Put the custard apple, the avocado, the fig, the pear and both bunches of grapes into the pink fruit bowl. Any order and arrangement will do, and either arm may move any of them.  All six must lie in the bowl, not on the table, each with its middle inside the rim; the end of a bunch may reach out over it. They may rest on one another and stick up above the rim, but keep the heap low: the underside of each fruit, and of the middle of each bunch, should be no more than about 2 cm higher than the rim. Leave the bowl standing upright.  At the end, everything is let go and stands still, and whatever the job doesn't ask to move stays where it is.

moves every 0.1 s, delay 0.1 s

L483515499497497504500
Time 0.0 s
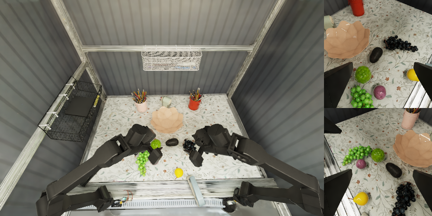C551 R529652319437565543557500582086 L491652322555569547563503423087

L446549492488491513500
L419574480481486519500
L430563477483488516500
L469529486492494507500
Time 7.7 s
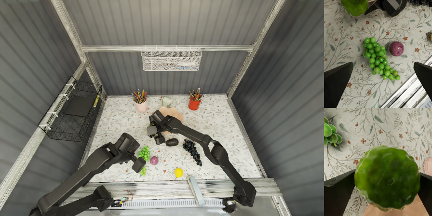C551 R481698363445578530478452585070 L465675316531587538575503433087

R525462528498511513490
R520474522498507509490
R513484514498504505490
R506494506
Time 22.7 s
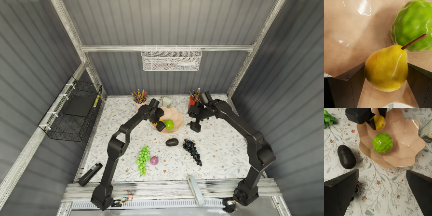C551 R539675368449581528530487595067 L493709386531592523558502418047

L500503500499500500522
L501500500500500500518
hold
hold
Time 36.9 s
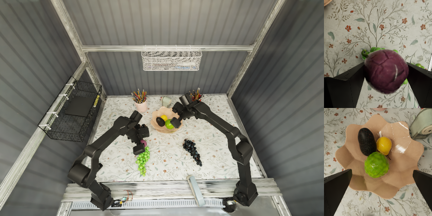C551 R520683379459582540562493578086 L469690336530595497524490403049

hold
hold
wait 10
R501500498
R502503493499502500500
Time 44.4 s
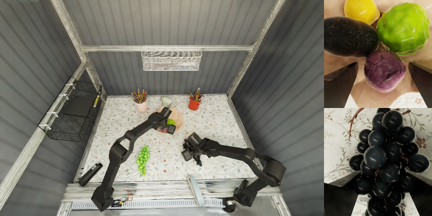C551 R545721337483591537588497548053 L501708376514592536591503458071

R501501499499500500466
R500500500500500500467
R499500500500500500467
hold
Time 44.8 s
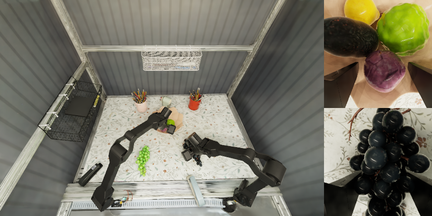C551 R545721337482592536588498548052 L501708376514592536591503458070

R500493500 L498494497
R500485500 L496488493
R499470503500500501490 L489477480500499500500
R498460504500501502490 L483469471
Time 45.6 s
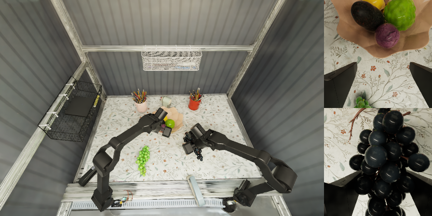C551 R544700341477590537589504545052 L492690360512592537593503463075

R491457521500504509490 L474469459500494500507
R490458525500504509490 L473468460500493500500
R488460529499504509490 L474470461500494500507
R487462531499503508490 L476471462499494500500
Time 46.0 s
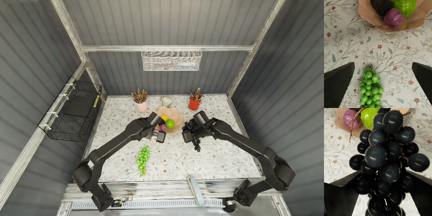C551 R540683350468587538590515540052 L481677344508592539596504471082

R490473525500502506490 L482479472499496500500
R494483517500502504490 L488487481
R497494508 L495495492
R499498502 L499499497
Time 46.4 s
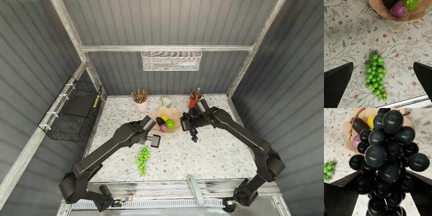C551 R537674360463585538590523537052 L475669334507592538597503475086

hold
hold
hold
hold
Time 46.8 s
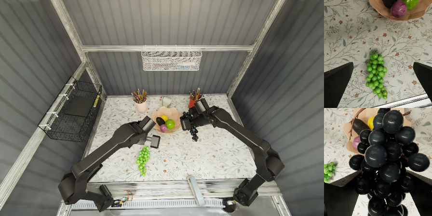C551 R537674360463585538590523537052 L475669334507592538597503475086

hold
hold
hold
L499503500
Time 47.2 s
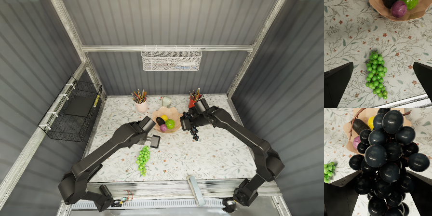C551 R536674360463585538590523537052 L475669334506592538597503475086

L499509496500499500500
L498520492
L496528489500499500500
L494536485500499500500
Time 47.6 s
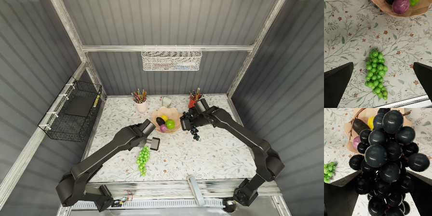C551 R536674360463585538590523537052 L474674332506592539597504476086

L491539482500498500500
L489543480
L487543480500498500500
L486540480
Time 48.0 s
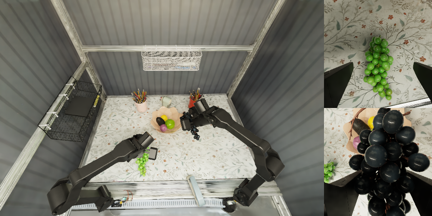C551 R536674360463585538590523537052 L471688325505592539598504479086

L486535482
L489527485
L492516491500499500500
L497507496
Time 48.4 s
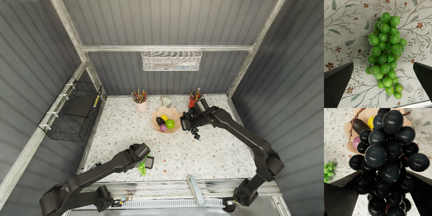C551 R536674360463585538590523537052 L465702318504592539598504480086

hold
hold
hold
hold
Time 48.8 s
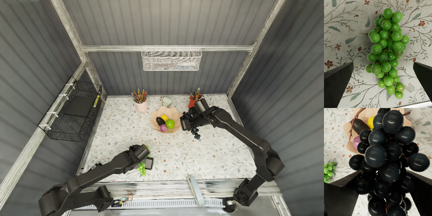C551 R536674360463585538590523537052 L464703318504592539598504480086

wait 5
R497500505
R491504516500500501490
R484508531500501502490
R480513544500501504490
R478519552500502504490
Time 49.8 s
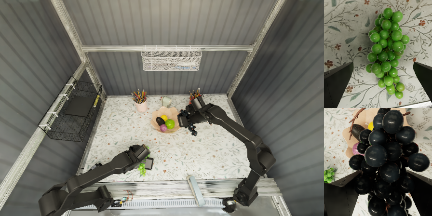C551 R532676368462584538590525536052 L464703317504592539598504480086

R478524555500502505490
R480528552500502505490
R484528545501501504490
R489525535501501503490
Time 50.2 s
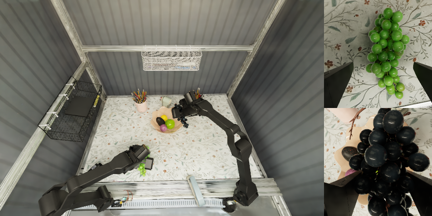C551 R524687389458582539589530533052 L464703318504592539598504480086

R494515522
R498506509
R499499502
hold
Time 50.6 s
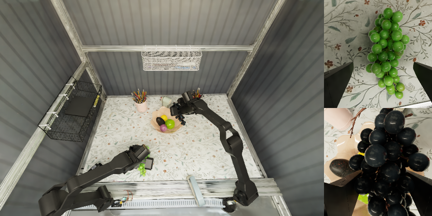C551 R523694397457581540589532532052 L464703318504592539598504480086

hold
hold
hold
hold
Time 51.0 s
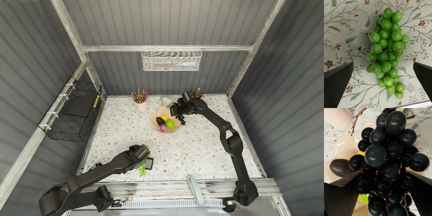C551 R522694397457581540589532532052 L464703318504592539598504480086

hold
hold
hold
hold
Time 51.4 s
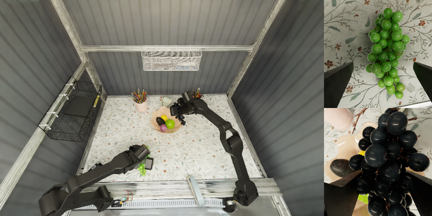C551 R522693397456581540589532532052 L464703318504592539598504480086

hold
hold
hold
R499502501 L502504501
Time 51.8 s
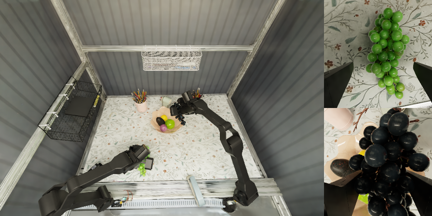C551 R522693397456581540589532532052 L464703318504592539598504480086

R498506502 L504510502500501501500
R497509502 L504513503500502501500
R498511502 L504513504
R498511502 L503513505500502500500
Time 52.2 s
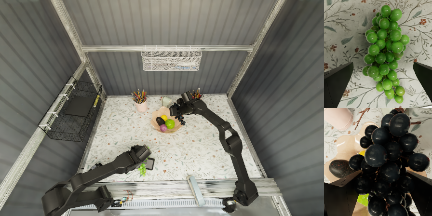C551 R521695397456581540589532532052 L466707318504592539598504479086

R497511502 L503514505
R498510502 L502514505499502500500
R498511502 L502514505500502500500
R498511502 L502513506
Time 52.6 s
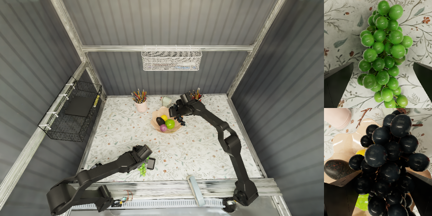C551 R521698398456581540589532532052 L467711320505592539597504478086

R497511502 L502513505
R498511502 L501513506
R498511502 L501514505
R498507501499500500532 L501508503499500500460
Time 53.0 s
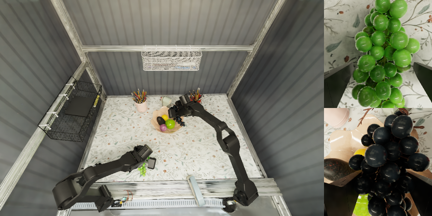C551 R520702399456581540589532532052 L467716322506592539597504476086

R500503501500500500532 L500503501499500500460
R501501500500500500529 L500500500500500500460
R500501500500500500508 L500500499500501500460
R500502500 L500500500500500501460
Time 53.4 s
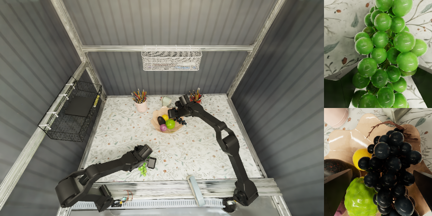C551 R519703399456580540589532532085 L468718323506592539597504476063

L500500500500500500460
R500503499
hold
hold
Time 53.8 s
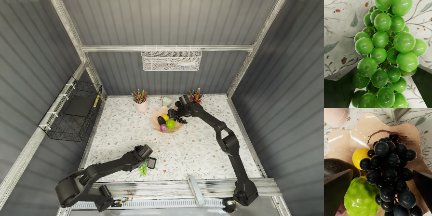C551 R519704399456581540589532532084 L468718323506592538597504476063

R504493497 L501494503
R508489493 L501488506
R516477483 L506474519
R522468475500499499500 L509465530500501499490
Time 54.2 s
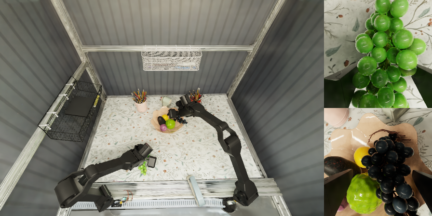C551 R521701397456581540589532532084 L468715325506592538597504476063

R526464469503498496500 L512461539501503495490
R526464465505497494500 L513462541501505492490
R526466463506496493500 L514462544501506490490
R525467462506495492500 L514462544500506490490
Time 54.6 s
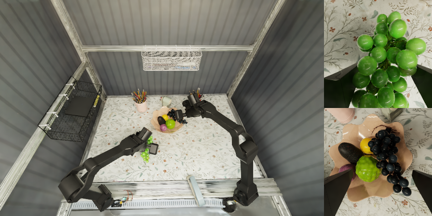C551 R531686384459581542589526536084 L473700341515591538596496472063

R526467461506495492500 L515463544500506489490
R527468460507495492500 L515464544501506489490
R527468459507495492500 L515464545501506489490
R526469458506495492500 L515464546500506489490
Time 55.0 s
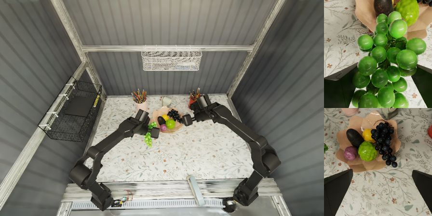C551 R541672369464581546588513545084 L479686359531588537592482465063

R525470460506496492500 L514466544500506490490
R524472461506496493500 L513467542501505491490
R518479471504497495500 L509476531501504494490
R512486481502498497500 L506484519500502497490
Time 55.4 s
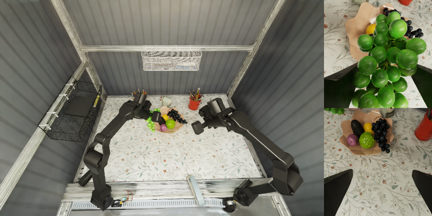C551 R551659353469580551586500551084 L484673376545582534586470458063

R505494492 L504493508
R501498497 L501498503
hold
hold
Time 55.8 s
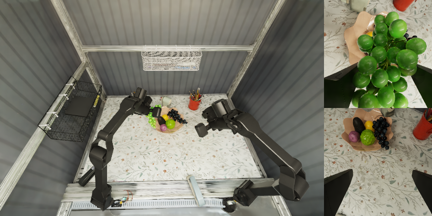C551 R553657349469580551585499553084 L486671380547582533585469457063

hold
hold
L504510510
L511533533500501499490
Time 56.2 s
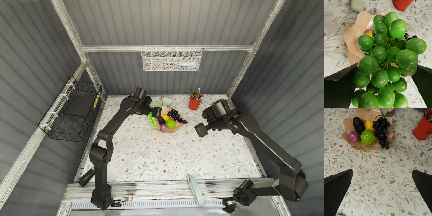C551 R552657349469580551585499553084 L486671380547582533585469457063

L515553549
L511550541
L506525518
L503503504
